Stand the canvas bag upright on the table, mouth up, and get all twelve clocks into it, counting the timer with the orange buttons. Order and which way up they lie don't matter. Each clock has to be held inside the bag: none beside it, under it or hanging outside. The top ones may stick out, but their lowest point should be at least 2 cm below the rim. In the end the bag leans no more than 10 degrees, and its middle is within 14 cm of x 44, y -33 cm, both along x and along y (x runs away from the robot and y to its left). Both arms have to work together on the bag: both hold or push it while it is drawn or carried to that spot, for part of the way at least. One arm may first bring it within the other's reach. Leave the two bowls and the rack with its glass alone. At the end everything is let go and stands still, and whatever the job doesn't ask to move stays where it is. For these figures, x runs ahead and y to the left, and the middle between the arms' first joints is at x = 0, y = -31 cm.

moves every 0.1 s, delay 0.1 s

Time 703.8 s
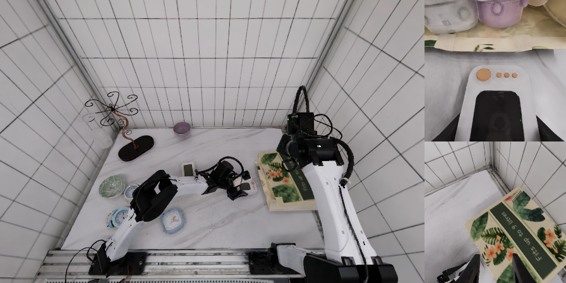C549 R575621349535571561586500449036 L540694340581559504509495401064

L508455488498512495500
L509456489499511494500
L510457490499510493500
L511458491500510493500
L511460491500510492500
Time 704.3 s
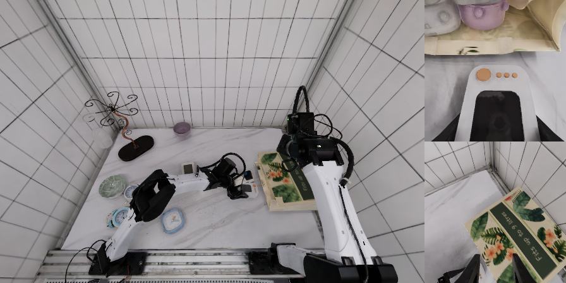C549 R575621349535571561586500449036 L540691336579561493500488401064

L509464493501508493500
L508468494501506493500
L507471496501505493500
L508470497502505493500
L508470498502504493500
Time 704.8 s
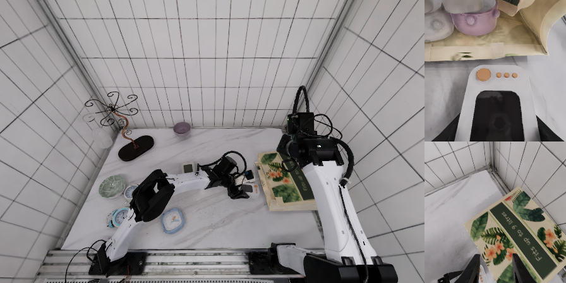C549 R575621349535571561586500449036 L541689335579561489496486401064

L508469499503504492500
L508471500503503493500
L506476500503502494500
L505478501503501495500
L503483501502501496500
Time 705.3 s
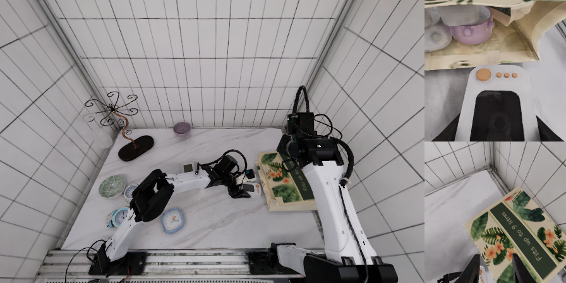C549 R575621349535571561586500449036 L542685334580558486493487401064

L502489502502500497500
L501496502
L500502501
L499504500
L498504500
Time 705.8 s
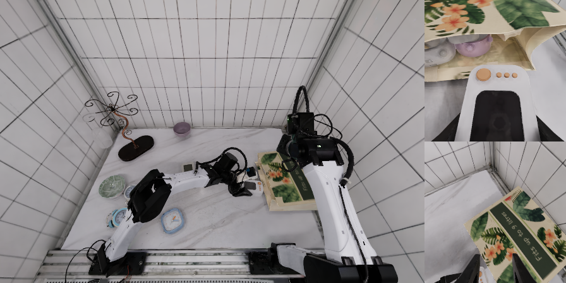C549 R575621349535571561586500449036 L543680334583555487491489401064

L498505500
L498505500
L498505500
L498505500
L498505500
L498504500
L499503500
L499502501
hold
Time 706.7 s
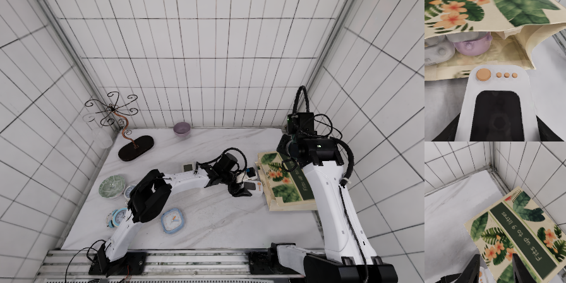C549 R575621349535571561586500449036 L543681334583555487492489401064

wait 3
L509502499500499502500
L518503497501499502500
L526504496502499503500
L531509495502499503500
L529522495500498506500
L525532496498497508500
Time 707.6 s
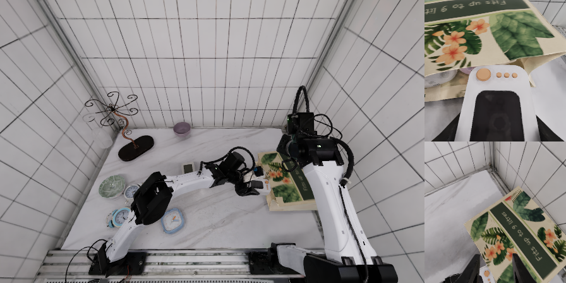C549 R575621349535571561586500449036 L551675333584554490491495400064

L524531498497497507500
L523528498497498506500
L515525499497498505500
L513525499497499504500
L511525499497499505500
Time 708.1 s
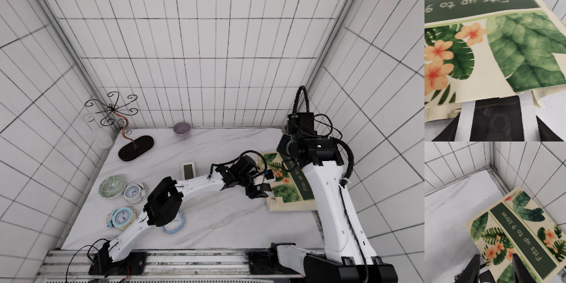C549 R575621349535571561586500449036 L560678332582556491493495400064

L513524500498499504500
L511525498498499504500
L509526496497499504500
L509526497497499504500
L509525499498499504500
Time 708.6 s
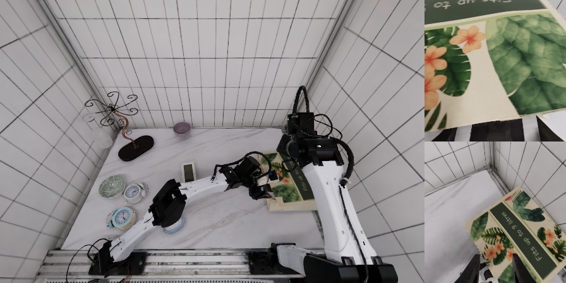C549 R575621349535571561586500449036 L565680331582557492493495400064

L509525499498499504500
L506525500498499504500
L503525500498499504500
L502523500498499503500
L502521500498499503500
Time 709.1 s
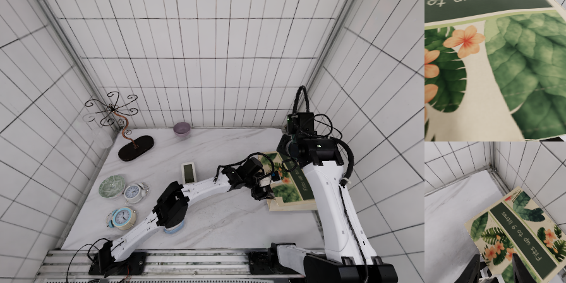C549 R575621349535571561586500449036 L567681331582557492494495400064

L502521499498500503500
L502521500498500503500
L501520499498500503500
L499515499498499503500
L499506499
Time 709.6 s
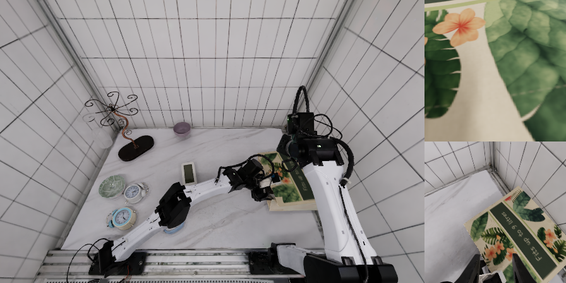C549 R575621349535571561586500449036 L567686331580559491494493400064

hold
hold
L499500499500500500514
L499500499500500500512
L499501499500500500508
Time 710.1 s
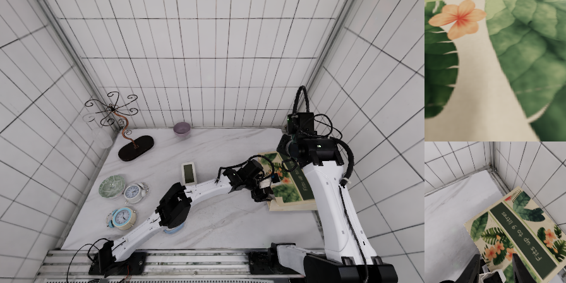C549 R575621349535571561586500449036 L567686331580559491494493400072

L499500499
hold
L500497500
L501495500
L501494501
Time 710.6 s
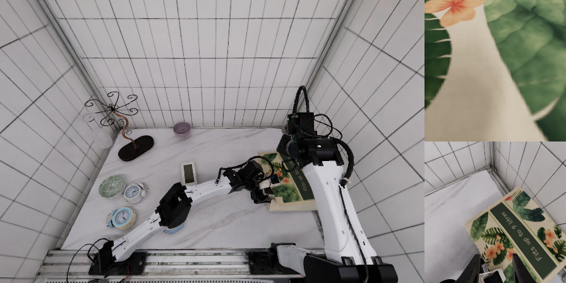C549 R575621349535571561586500449036 L567688331580560491495492400076

L501494501
L501494501
L490493502
L479493503
L469492504
L467491506
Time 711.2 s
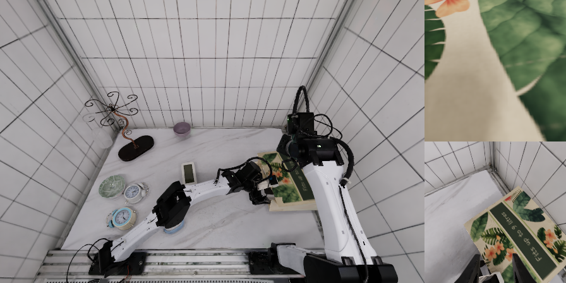C549 R575621349535571561586500449036 L562688329579561491495491400076

L466490510502501498500
L470485510503501496500
L478480508504502495500
L476470507506501493514
L470464507508500493514
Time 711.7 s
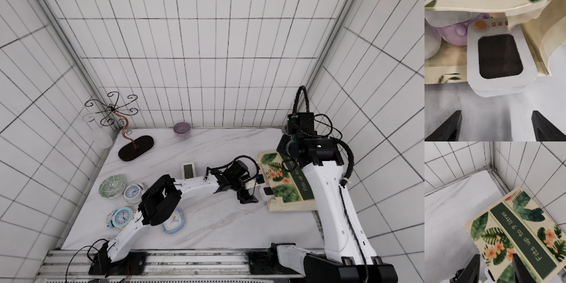C549 R575621349535571561586500449036 L550688331578562493497492400079

L476470505506500494507
L489474508505500494500
L499484507504501495500
L499496503
L497499502
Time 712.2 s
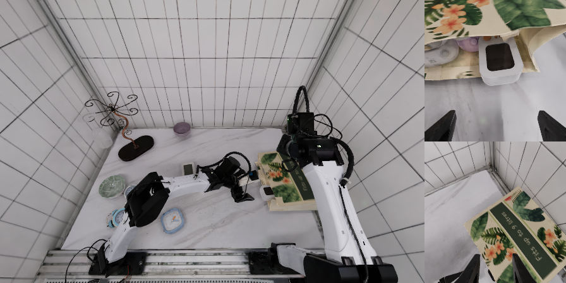C549 R575621349535571561586500449036 L544680333581558497498497400089

L497499502
L498499501
L498498501
L499497500
L500498499
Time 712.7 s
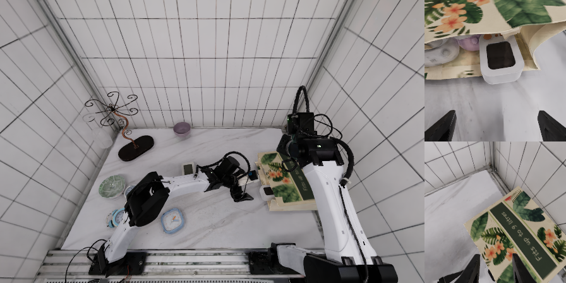C549 R575621349535571561586500449036 L544680333581558497497498400089

L500498499
L500498500
L500498500
L500497500
L500498501
L486498495500498500500
L472499490500496501500
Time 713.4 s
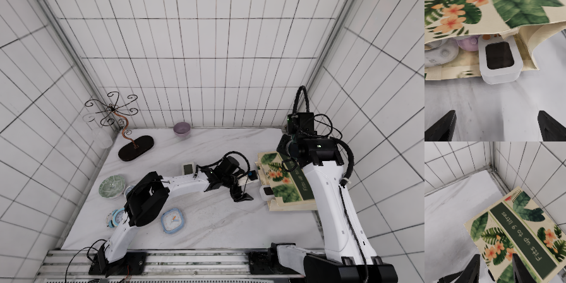C549 R575621349535571561586500449036 L543680333581558496497498400089

L461499487500494502500
L474494495501494500500
L475494498502492500500
L471499497502491500500
L461505493500490502500
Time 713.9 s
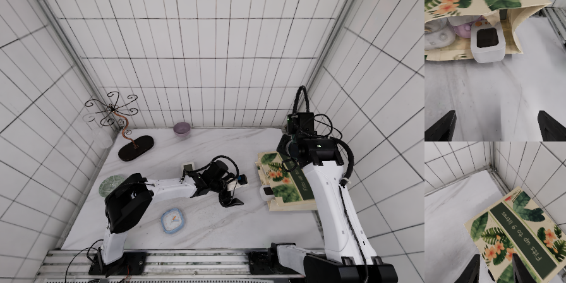C549 R575621349535571561586500449036 L530679326581559498500497400089

L472503497500492502500
L474499500501491501500
L471500498502491501500
L461505492500490503500
L471503497500492502500
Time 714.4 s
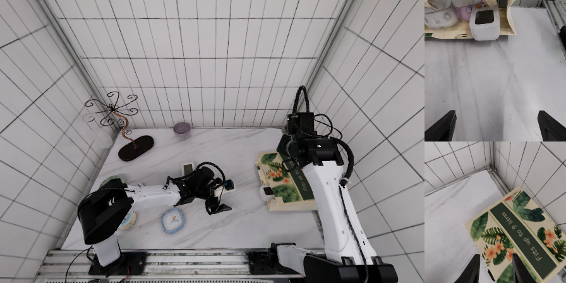C549 R575621349535571561586500449036 L515679321579561504507497400089

L472502498501491502500
L469503497501491502500
L460507492500490504500
L470505497500492503500
L471504498500492503500
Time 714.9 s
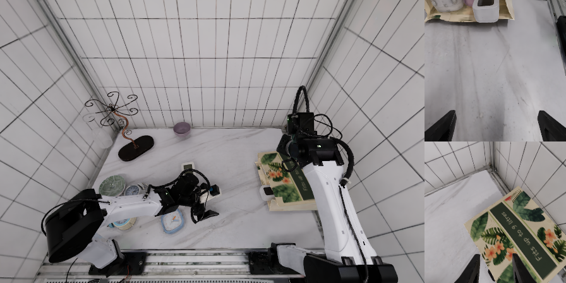C549 R575621349535571561586500449036 L501678316578562510514497401089

L467507495499491504500
L458510490498490505500
L467508494498492504500
L467508494498492505500
L464512493498491506500
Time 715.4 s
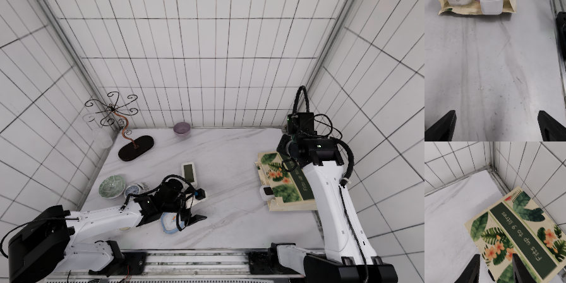C549 R575621349535571561586500449036 L489676312578561516521499402089

L456514488497491507500
L465513492497492506500
L465512492496492506500
L462515489495492507500
L455516486495491508500
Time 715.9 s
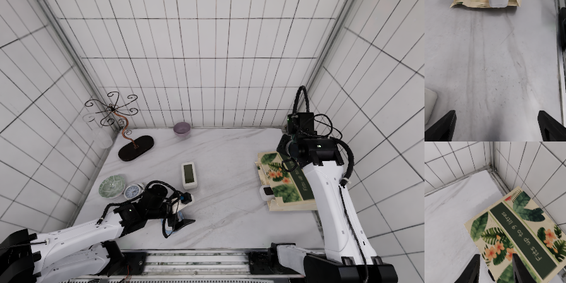C549 R575621349535571561586500449036 L475675309576561522528500404089

L465515488496493508500
L464516487495493508500
L459519486494493509500
L454519484494492509500
L463517485494495508500
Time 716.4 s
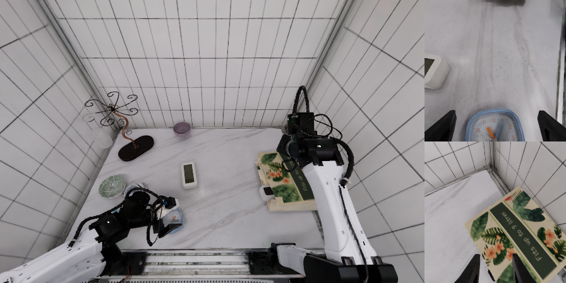C549 R575621349535571561586500449036 L461675305573561531538501407089

L469519482492497508500
L473520482491498508500
L475519482491499508500
L478517483492500507500
L482516485492500506500
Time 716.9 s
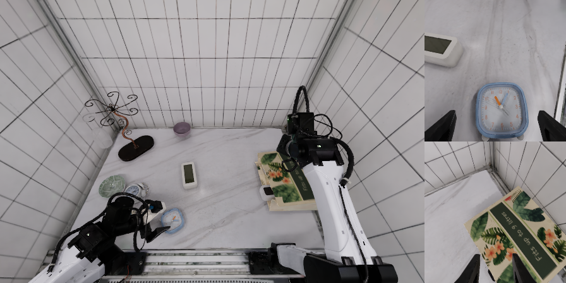C549 R575621349535571561586500449036 L449675302568563536545503411089

L486513486493500505500
L488511487493501504500
L489511488493501504500
L489510489494500503500
L491508489494501503500
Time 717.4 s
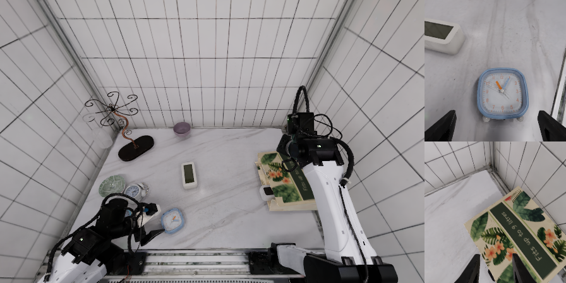C549 R575621349535571561586500449036 L445677300566566536546502411089

L493507490495501502500
L496507491494501502500
L499505493495502502500
L499505494495502502500
L499505495495501502500
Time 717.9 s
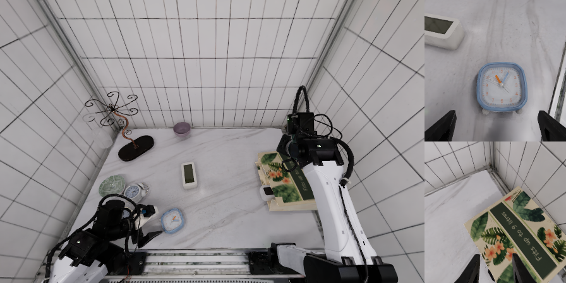C549 R575621349535571561586500449036 L443677299566566536546502411089

L499505495495501502500
L499503496496500501500
L500501498
hold
L501498500
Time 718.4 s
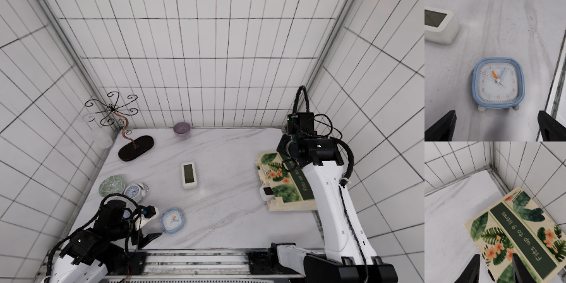C549 R575621349535571561586500449036 L443679297565569533546500411089

L501498501
L500497501
L500497501
L500498501
hold
hold
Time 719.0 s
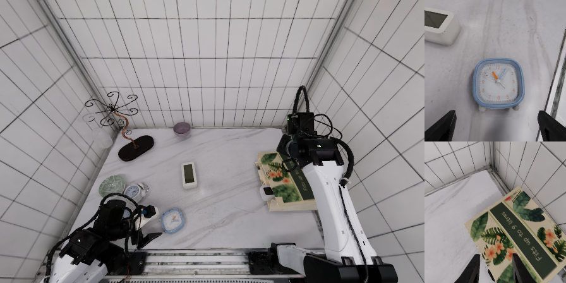C549 R575621349535571561586500449036 L443679298565569533546500411089

hold
L502505500499500502495
L503511501497499505495
L504519502497497507505
L502525506497495508507
L503533509499493506500
L504539511500493505500
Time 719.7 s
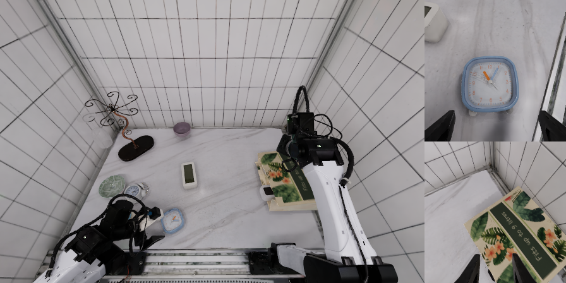C549 R575621349535571561586500449036 L446684296562574527544497410092

L506537512502494503500
L507530515504494501500
L509521515504495501500
L513510518505495500500
L517500521507496498500
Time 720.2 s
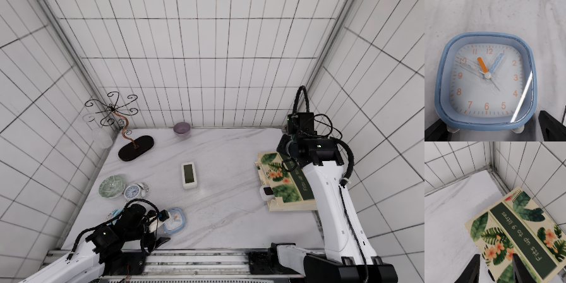C549 R575621349535571561586500449036 L448696296558577525545495411092

L518498522507496497500
L519498521507496495500
L521497521508496493500
L521497520508496491500
L522496520509496491500
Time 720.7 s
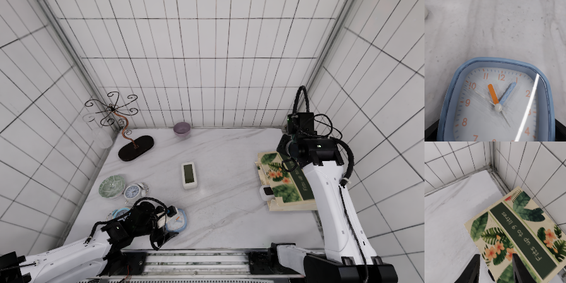C549 R575621349535571561586500449036 L457696302562573529545497411092

L521496519509496490500
L519498517508496491500
L512498514506496493500
L505498509505496495500
L499499505504496497500
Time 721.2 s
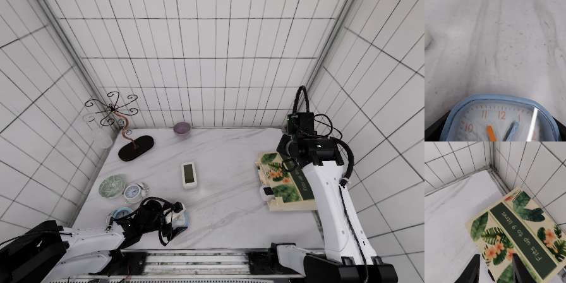C549 R575621349535571561586500449036 L465696307568565533545497411092

L497500503503497499495
L496502502502497500495
L495503501502497501492
L495503501502497501492
L496503500501498501495
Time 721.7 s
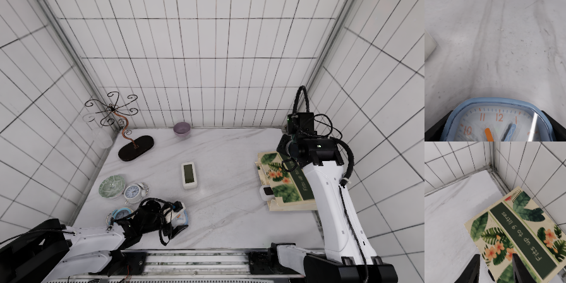C549 R575621349535571561586500449036 L466695308570562536547498412087

L496504500500499502495
L496504499500499502506
L497504499
L500499501
L504494503
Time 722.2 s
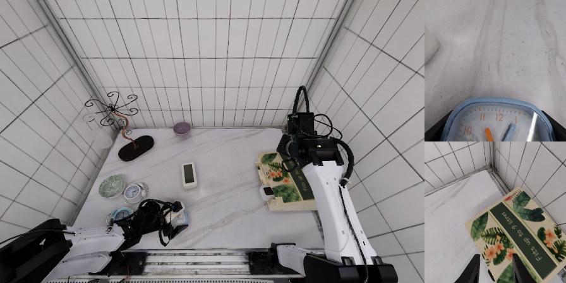C549 R575621349535571561586500449036 L466695308570561537548498412087

L507489505
L511485507
L511484506
L511485505
L510485504501501496500
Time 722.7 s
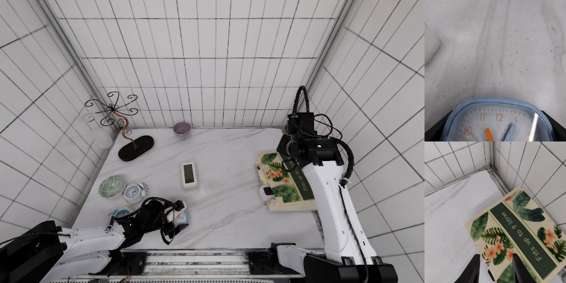C549 R575621349535571561586500449036 L465695309565566537549500413087

L510485505501501495500
L510485505501502495500
L511485505502502495500
L510485504502502495500
L509488502501502496500
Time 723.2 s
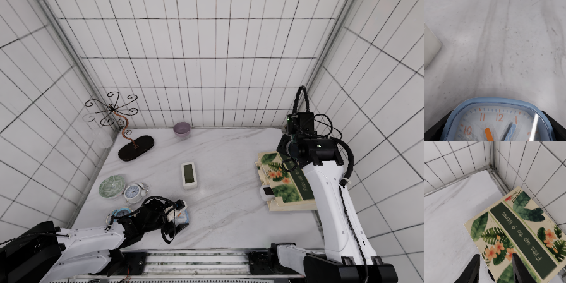C549 R575621349535571561586500449036 L466693310566566537549500413087

L505493501501501497500
L503497500
hold
hold
L500504500
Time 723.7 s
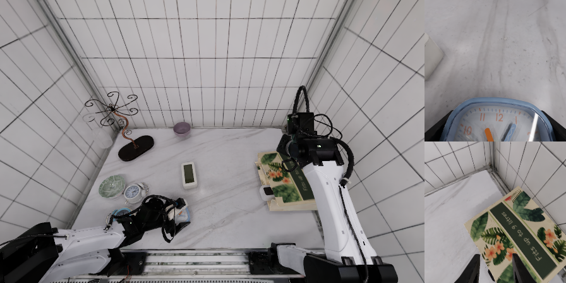C549 R575621349535571561586500449036 L468691310568564537548500412087

L500508500
L500509499500500500514
L498509498499500501505
L497506497
L496508496
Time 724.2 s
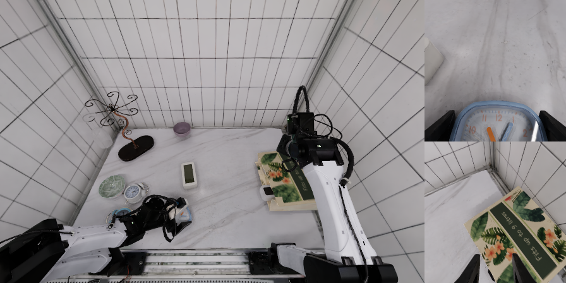C549 R575621349535571561586500449036 L469691311569562538548500412091

L495509496
L495509496
L495509496
L495509496
L494512496
L493514496
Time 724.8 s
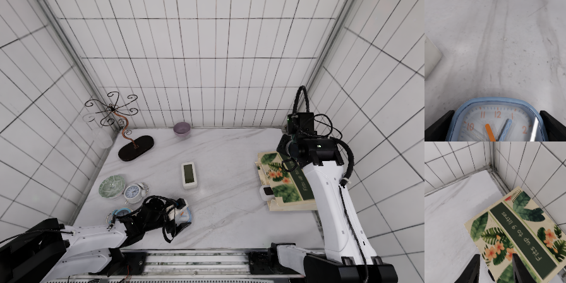C549 R575621349535571561586500449036 L468693310568563537548499412091

L490511495
L488504495
L487499495
L486499494
L489499494
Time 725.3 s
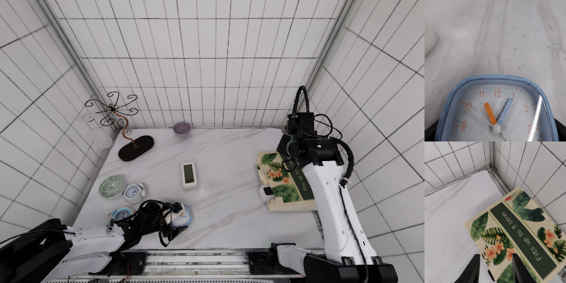C549 R575621349535571561586500449036 L464696307568563537549499413091

L492500496
L492502496
L491503496
L490503495
L490502494
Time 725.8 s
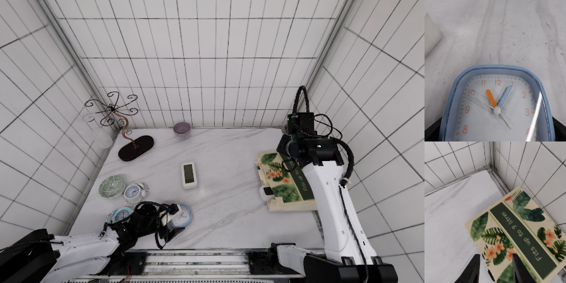C549 R575621349535571561586500449036 L461695306569562537549499413091

L492502495
L494502497
L496503498
L497503499
L497502499
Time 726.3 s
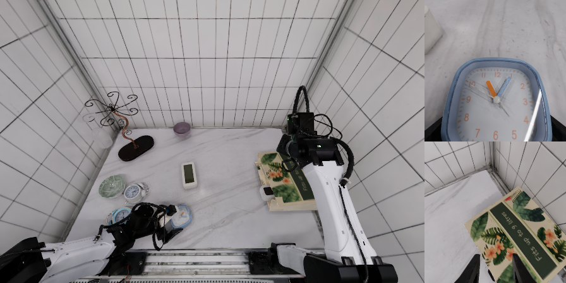C549 R575621349535571561586500449036 L460695305569563537548499413091

L498501499
L498501500
hold
hold
hold
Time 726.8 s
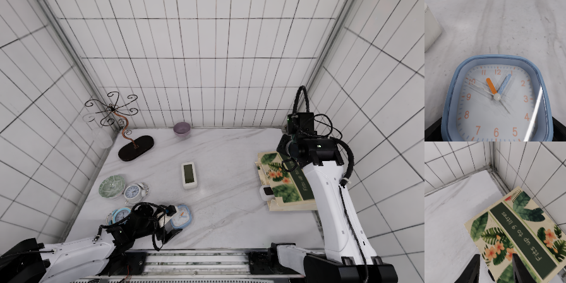C549 R575621349535571561586500449036 L459696305568563537548499412091

hold
L502499501
L504499502
L504499502500500499495
L504498503501500499495
L503498503501500499492
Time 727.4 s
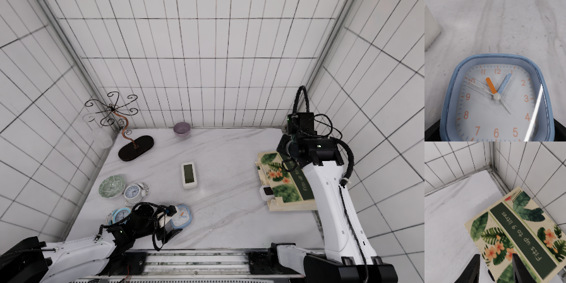C549 R575621349535571561586500449036 L459696305568564536548499412089

L503498502500500499492
L503498502500500499492
L503498501500500499495
L503498501500500500495
L502498501500500500506
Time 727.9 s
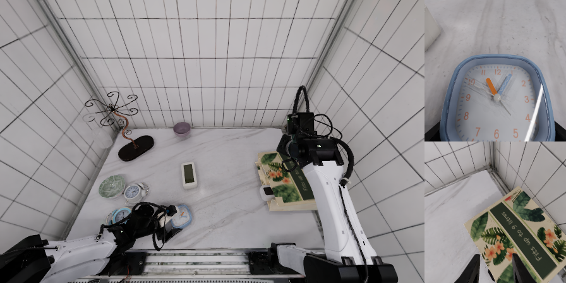C549 R575621349535571561586500449036 L459696305568563536548499412086

L501498502
L507491505
L512484508
L524480512500501499500
L533481516501502499500
L526489513
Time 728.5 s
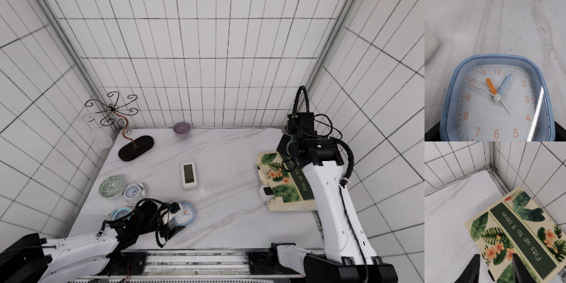C549 R575621349535571561586500449036 L466692307569564533545498411086

L528492514501502499500
L533490516502503497500
L536489517503503497500
L541486519503504495500
L543485518503505495500
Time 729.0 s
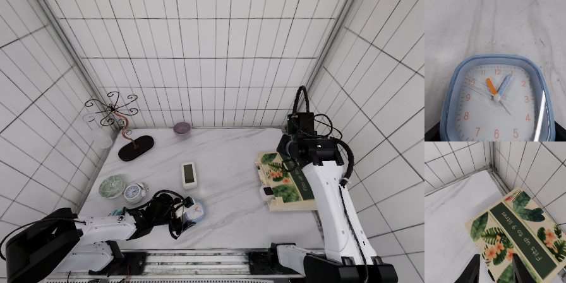C549 R575621349535571561586500449036 L476693311569567528540496409086

L539487517503505495500
L541488515502506495500
L541489513501507496500
L539490511501507496500
L539489510501508497500
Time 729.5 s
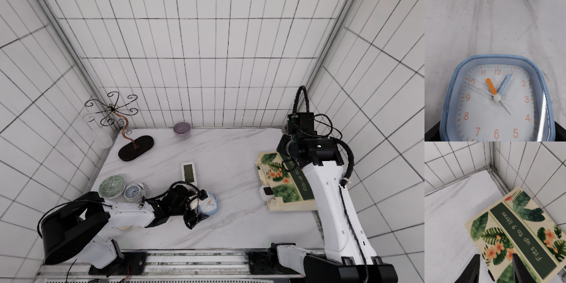C549 R575621349535571561586500449036 L491691318572565524535495407086

L539490509500508498500
L535492508500508499500
L536489508500509499500
L535488507499509499500
L532488506499509499500
